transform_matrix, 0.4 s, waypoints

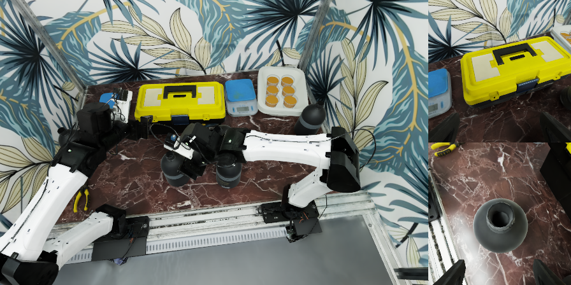R 157 46 181, 26 57 -78, 91 -42 0, 72. L 288 185 278, 82 -33 -47, -38 -93 0, 86. Camera -181 -28 852, 51 -4 -86, -10 -99 -2
right matrix: 0.329 0.907 0.264 0.157 0.702 -0.421 0.574 0.046 0.632 -0.003 -0.775 0.181; gripper: 0.072
left matrix: 0.433 -0.378 0.819 0.288 -0.178 -0.926 -0.333 0.185 0.884 -0.002 -0.468 0.278; gripper: 0.086

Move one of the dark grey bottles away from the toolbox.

right matrix: 0.262 0.911 0.318 0.166 0.593 -0.412 0.692 0.065 0.762 0.007 -0.648 0.228; gripper: 0.071
left matrix: 0.433 -0.376 0.819 0.288 -0.178 -0.927 -0.331 0.185 0.884 -0.003 -0.468 0.278
